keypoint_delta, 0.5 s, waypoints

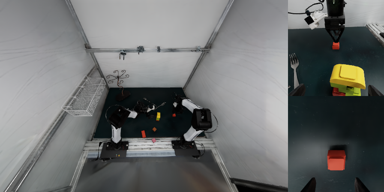R 356 822 435, -1 100 0, 100 1 -2, 55. L 118 776 425, 97 24 3, 2 4 -100, 92. Camera 886, 0 77 64, 100 0 0

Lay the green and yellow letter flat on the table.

R500500500495500500504500500 L496517507477500455517510462
